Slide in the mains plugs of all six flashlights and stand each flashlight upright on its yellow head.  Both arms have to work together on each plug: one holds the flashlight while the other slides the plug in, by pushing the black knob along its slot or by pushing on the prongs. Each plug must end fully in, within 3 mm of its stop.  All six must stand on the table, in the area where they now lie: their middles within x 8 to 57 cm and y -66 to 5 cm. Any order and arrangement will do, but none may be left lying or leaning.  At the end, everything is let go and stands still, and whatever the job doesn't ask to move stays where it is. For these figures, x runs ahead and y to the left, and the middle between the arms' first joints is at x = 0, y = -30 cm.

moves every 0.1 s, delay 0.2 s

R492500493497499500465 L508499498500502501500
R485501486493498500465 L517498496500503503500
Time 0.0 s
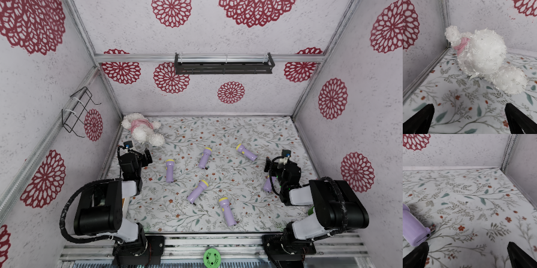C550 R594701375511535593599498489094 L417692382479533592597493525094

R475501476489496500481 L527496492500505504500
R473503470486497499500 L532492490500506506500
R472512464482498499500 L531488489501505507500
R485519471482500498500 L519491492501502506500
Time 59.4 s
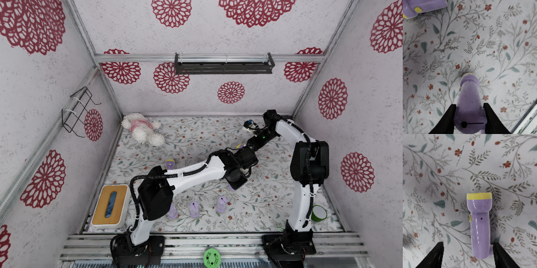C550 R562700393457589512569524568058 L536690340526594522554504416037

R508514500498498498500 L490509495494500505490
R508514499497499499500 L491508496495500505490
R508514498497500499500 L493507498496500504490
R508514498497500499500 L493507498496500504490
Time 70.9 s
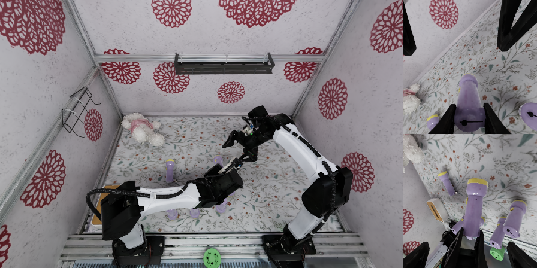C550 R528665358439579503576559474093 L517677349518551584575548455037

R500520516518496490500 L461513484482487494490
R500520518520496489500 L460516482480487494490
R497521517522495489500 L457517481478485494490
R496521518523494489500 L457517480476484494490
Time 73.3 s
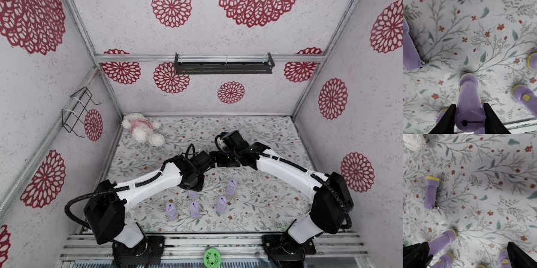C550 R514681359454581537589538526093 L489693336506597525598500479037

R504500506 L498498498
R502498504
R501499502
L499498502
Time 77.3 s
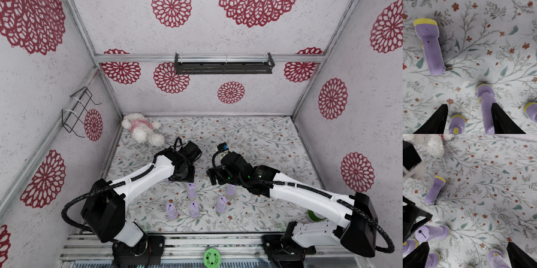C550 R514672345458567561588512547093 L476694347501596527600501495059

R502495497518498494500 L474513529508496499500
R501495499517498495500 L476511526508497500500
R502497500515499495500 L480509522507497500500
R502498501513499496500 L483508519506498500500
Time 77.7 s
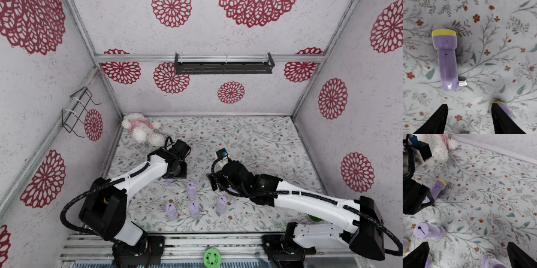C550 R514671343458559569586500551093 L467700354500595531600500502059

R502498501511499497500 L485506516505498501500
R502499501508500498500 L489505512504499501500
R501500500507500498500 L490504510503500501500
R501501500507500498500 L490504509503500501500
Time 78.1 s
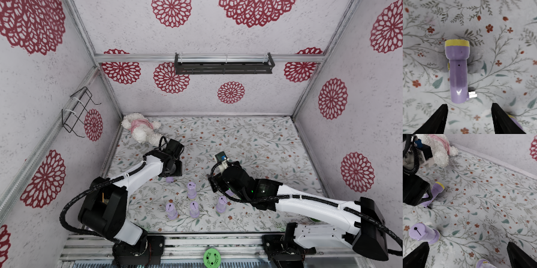C550 R514670342459554573585493553093 L462702358499594535600499506059

R501502499507499498500 L489504508503499501500
R502502499506499498500 L490505507503499501500
R502501499506499498500 L490505507503499501500
R501501499506500498500 L490504508503499501500
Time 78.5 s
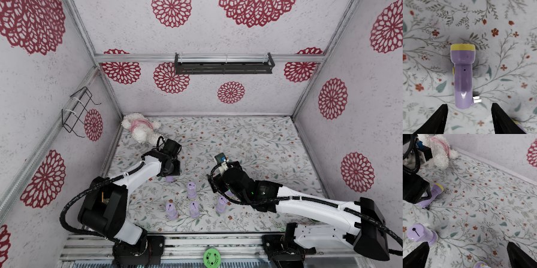C550 R514670342459551575584490553093 L460703359499593536600499507059

R501502499505500499500 L492502508503499501500
R501503499504500499500 L495501506
R502504500503500499500 L496501505
R502503500 L496501503
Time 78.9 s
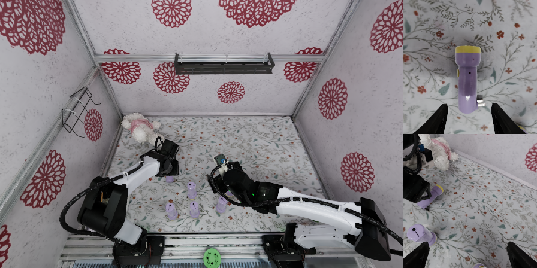C550 R514669342458550576584488554093 L458704360498593537600498508059

R501503500 L496501503
R500501500 L496501503
L496500503
L497500503
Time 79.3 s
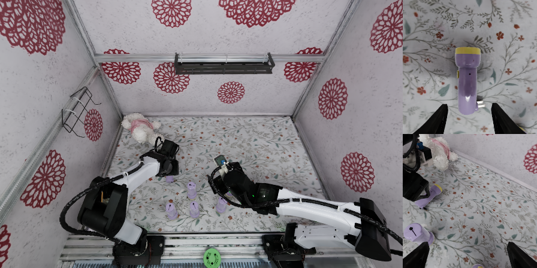C550 R515670342459548577583486553093 L458704361498593537600498508059

L498500502
hold
hold
hold
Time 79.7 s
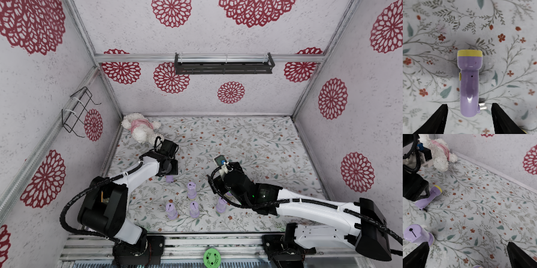C550 R514669342458548578583486553093 L457704361498592538600499508059

L500514505499501500500
L500527510
R499502500501500500500 L500539514
R498502500 L501541517501502500500
R498502501 L504524517503502499500
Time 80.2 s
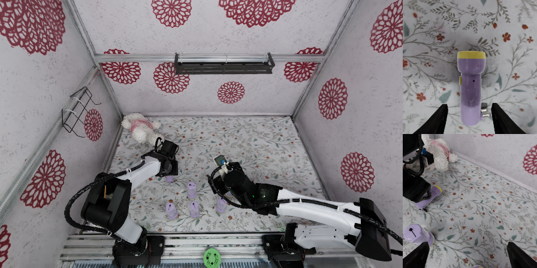C550 R514670342459548578583486553093 L456710363496593536600501508059

R497500502502501501500 L505512516505502498500
R497501502 L505504515505501497500
R496502502503501501500 L504502510503501498500
R496503503 L503503505
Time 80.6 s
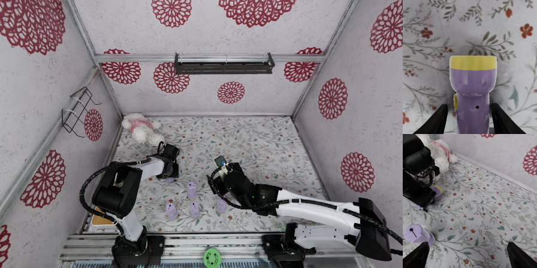C550 R514670342458547578583486553093 L456719366496593536600502507059

R496504503 L504501502
R496504503502501500500 L504499502
R496504503503500501500 L503499501
R496504503 L503499501
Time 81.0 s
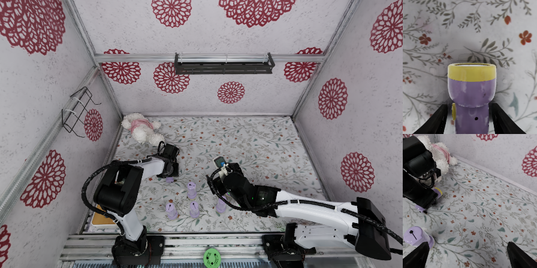C550 R513670342458544579584486553093 L456720367496593537600502507059

R496503503 L503498501500500498460
R495501503503501501500 L503498500500500498460
R496502503 L504492500500500498460
R496504503 L505485500500500498466
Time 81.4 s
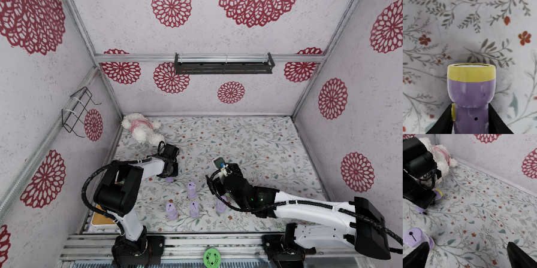C550 R513670343457542580584486552093 L456720367496593538600501506038

R497503503502501500500 L513473499498497495466
R497503502 L521461498496495493466
R498504502502500500500 L527451498496493491490
R498503502 L522460496497494492490
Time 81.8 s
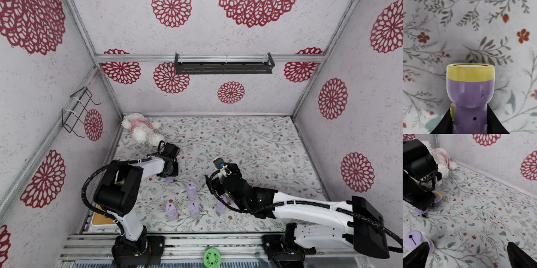C550 R512671343457539581584486552093 L458717367498594534600500508035

R497503502 L524466490493492491490
R497502502502500500500 L527472485490490490490
R497502502 L531471487489489489490
R498501501 L537473487488489487490
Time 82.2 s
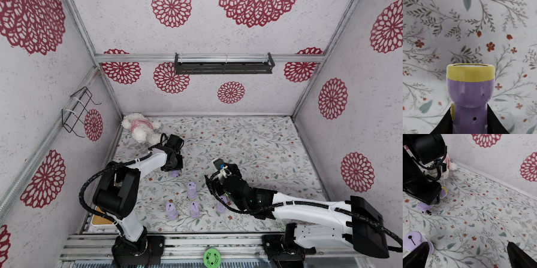C550 R512671343457538582584485552093 L465707368503595532599493512035

R499501501502500501500 L537478484486488487490
L533483483485488489490
R500502500 L535482483485488488490
R499501500501500500500 L536480484485487488490
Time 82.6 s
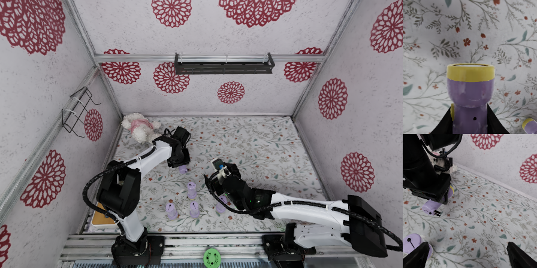C550 R511671344457536582584484551093 L477698367513596524596481523035

L533481485486488488490
R499501500501501501500 L534480484486488488490
L533481484486488489490
R500501500501500500500 L531482485486489489490
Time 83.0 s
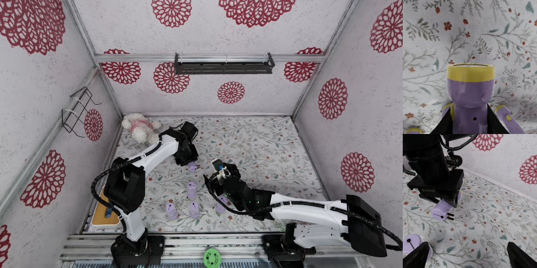C550 R511671344457535583585484551093 L488692365523596516590473534035

L524486487489491492490
R500500500501500501500 L519488488489492492490
L517489489489492493490
R500500500502500501500 L517489490490493492490
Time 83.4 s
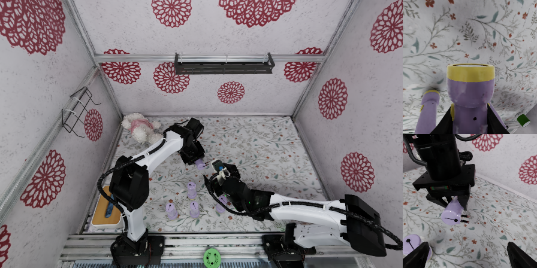C550 R511672343457535583585484551093 L495688364530595510585469543035

L516490490491494493490
L514490490492494494490
L513491492493495494490
L512491492493495494490
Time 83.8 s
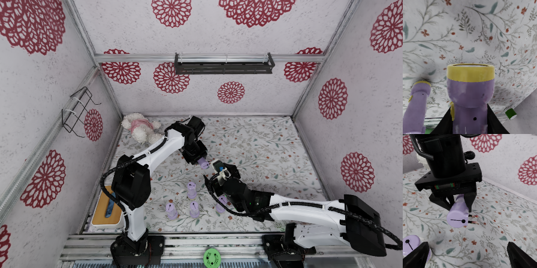C550 R511672344456533584585484550093 L499686363536593505579467551035

L512492492492495494490
L512492493493495494490
L510493494494496495490
L508494494495498497490
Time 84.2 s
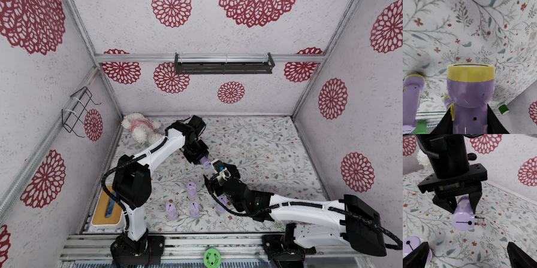C550 R511671344456533584585484550093 L501685362540592503575465556035

L506494495497499497490
L505495495497499498490
L504495494497499498490
L504495495
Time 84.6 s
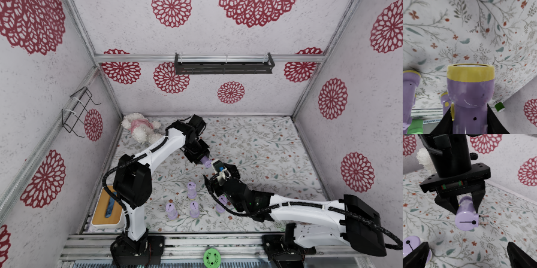C550 R511672344456533584585484550093 L502684362541591502574465558035

L504496495
L503496496
L501498498
hold
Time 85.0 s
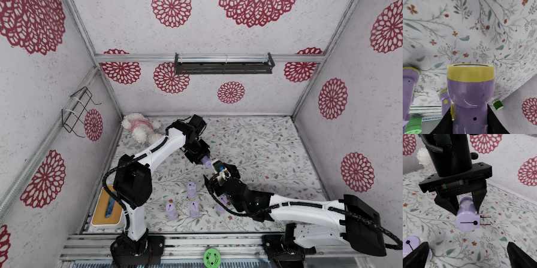C550 R511672344456533584585484550093 L503684361542591501573465559035

hold
hold
hold
R495502510501500499500
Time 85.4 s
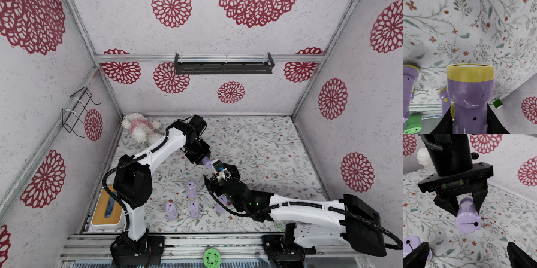C550 R511672344456533584585484550093 L504683361543590500573466559035

R489504520501499498500
R483504528501498497500
R479497532502496500500
R478486525503495503500
R481483517503495505500
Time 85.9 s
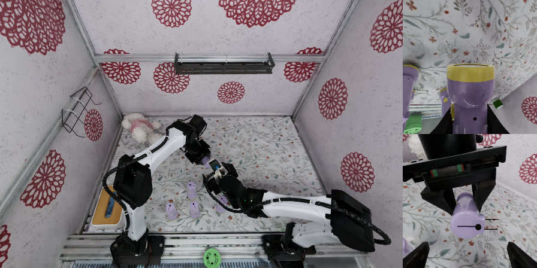C550 R510678349460537584584478550093 L504683361543590500573466559035

R486483509503496505500
R489484506502497505500
R492485505502498504460
R493486505501499504460
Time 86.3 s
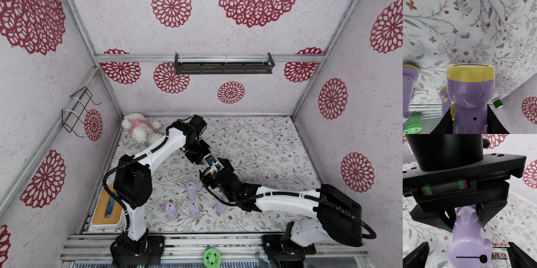C550 R506678353457536583583478552093 L504683361543590500573466559035

R494487505501499504460
R492487503501498504460
R493489502501498504460
R495489502501499504464
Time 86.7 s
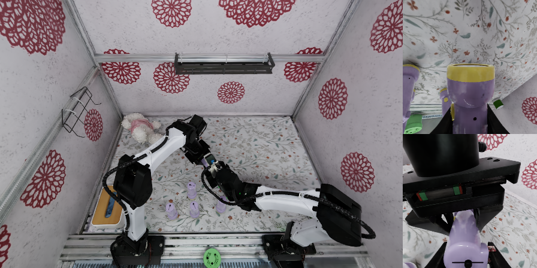C550 R506677354457535583582478552037 L504683361543590500573466559035

R496489502501499504464
R496490502501500503464
R496490501501500504490
R497490501502500504490
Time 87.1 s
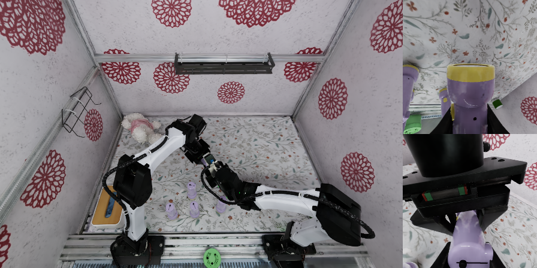C550 R505677354457536583582478553037 L503683361543590500572465560035

R497491501502500504490
R497491501502500504490
R497491501502500504490 L500501499501501501525
R497491501502500504490 L500501499501501501525
R497491501502500504490 L497494499501500501522
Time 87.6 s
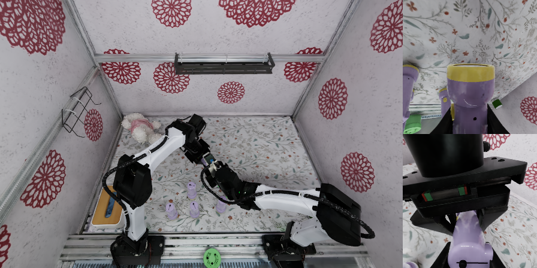C550 R505677354457536583582478553037 L503683361543590500572465560036

R504505499 L491487499
R507513497497501495490 L484474500
R507515497497501495490 L479462498
R507516497497501494490 L479464498
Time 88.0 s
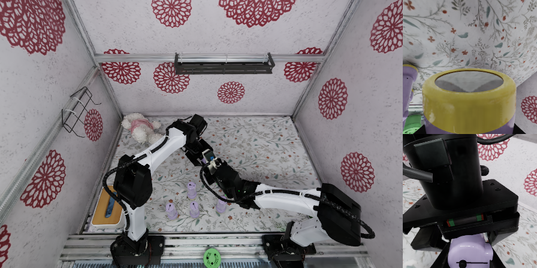C550 R502671355453529583583483553037 L504682361543590500573465559058

R509522494492501492490 L476471498
R511529490486501490490 L476476497
R513535486480501487490 L474479501498498501500
R513535483476501486490 L473483506498497500500
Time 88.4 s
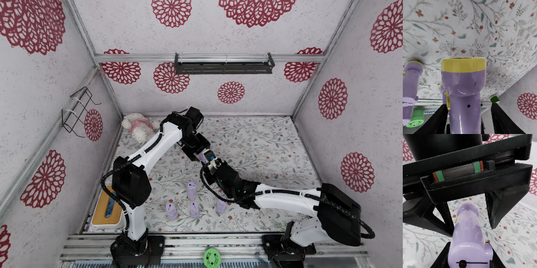C550 R503672355454531583583484553037 L500673362543590502573464559058

R513533482474501485490 L473488507497496500500
R515536480472501484490 L475491507497496500500
R517539480470501483490 L479493507497496500500
R517543480470501481490 L481496506497497500500
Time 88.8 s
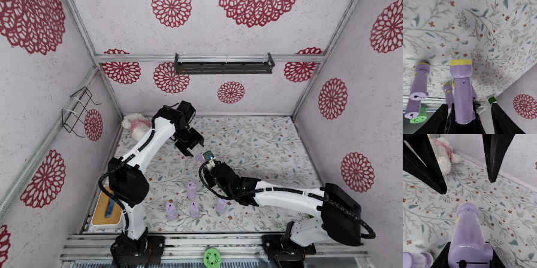C550 R504678351457552574582489556037 L492667366542590505570464562058

R518541484476501483490 L486499503496498500500
R520540484476501482490 L487501504496498500500
R521535483476501483490 L489501504496498500500
R518528486479501485490 L490501504497498500500
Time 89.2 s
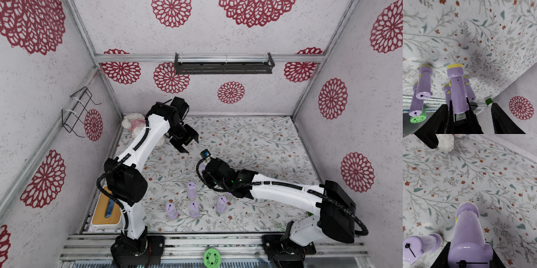C550 R504682348461568563582493557037 L488665368542590507568464564058

R518527486478501485490 L490501503497497499500
R519528484476501483490 L489501503497496499500
R518527486478501484490 L490501503497496499500
R520526484475501483490 L491500503497496499500
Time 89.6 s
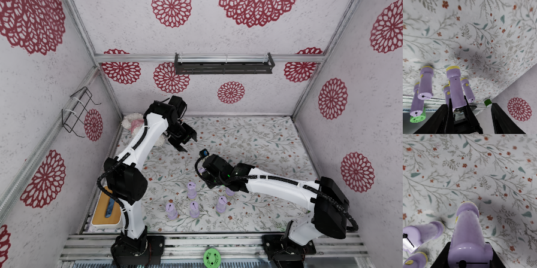C550 R505686347467579551582497558037 L486664369542590507567464565058

R522526482473500482490 L491500502497495499500
R521523483474500483490 L492499502497495499500
R522522481476500483490 L493499502497495499500
R524520479481500485490 L494499501497496500500
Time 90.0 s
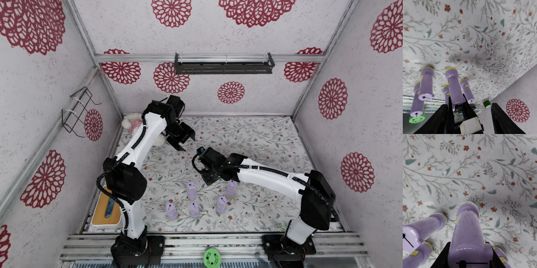C550 R504688347474590534582502557037 L485664370542590508565464567058

R523517481486500487490 L495499501497497500500
R522516483489500489490 L495500501498497500500
R520514486491500490490 L494502500497497500500
R518513488492500491490 L495503500497497500500
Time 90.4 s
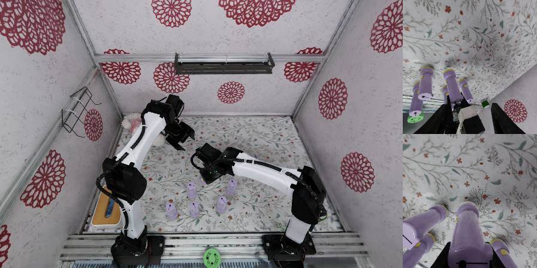C550 R505690345478594526582504557037 L484663370542590509564464568058

R518513489493500491490 L497503499497498500500
R517512490494500491490 L499503499
R514510492495500492490 L501502499
R511507493496500494490
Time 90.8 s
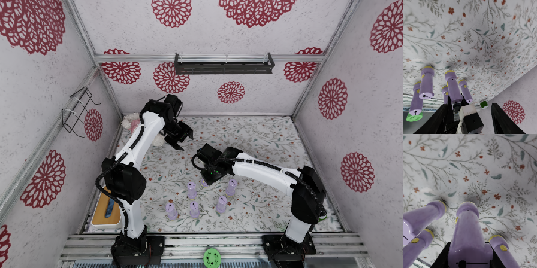C550 R507691344481596522582503557037 L483664370541591508562465570058

R507504496498500497490
R503500498
hold
hold
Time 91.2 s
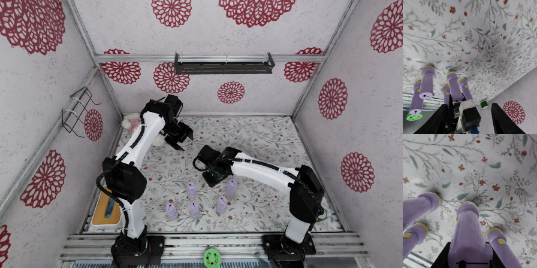C550 R510693342486597519582501557037 L483664370541591507562466571058

hold
R500503500500500500490
R500507500499500499490
R500512500
R500516500
R500517500
R499515501
R498510501
R498507501
